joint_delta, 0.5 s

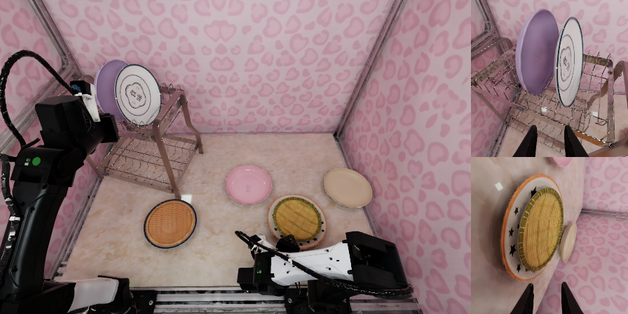R joints 82 77 35 -78 55 34, 152 -227 106, 77 -40 -49, 45 -21 87, 26. L joints -7 74 102 -49 -13 -5, 365 296 449, 93 11 -36, 11 -99 0, 30. Camera -130 -52 873, 64 0 -77, -1 -100 -1

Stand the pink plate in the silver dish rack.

R500500501491490507501 L500500500500500500501
